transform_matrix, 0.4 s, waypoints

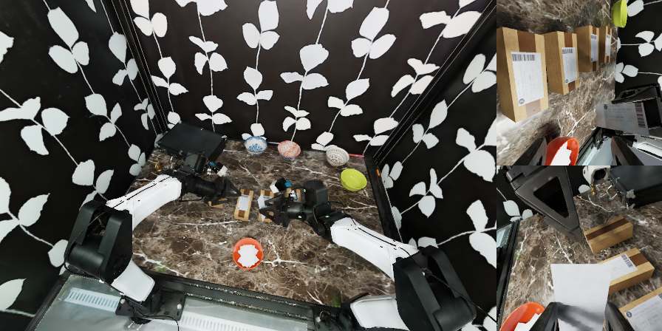R 292 -33 154, 24 89 -39, 88 -37 -30, 40. L 326 83 151, 12 -82 -55, -6 -56 82, 60. Camera -61 19 797, 64 2 -77, 7 -100 3
right matrix: 0.407 0.882 0.236 0.292 0.276 -0.365 0.889 -0.033 0.871 -0.297 -0.392 0.154; gripper: 0.040
left matrix: 0.991 -0.062 0.116 0.326 0.061 -0.563 -0.824 0.083 0.117 0.824 -0.554 0.151; gripper: 0.060

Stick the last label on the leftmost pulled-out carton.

right matrix: 0.196 0.970 0.141 0.298 0.163 -0.174 0.971 -0.014 0.967 -0.167 -0.192 0.171; gripper: 0.028
left matrix: 0.998 -0.044 0.049 0.317 0.033 -0.302 -0.953 0.066 0.056 0.952 -0.300 0.168; gripper: 0.059
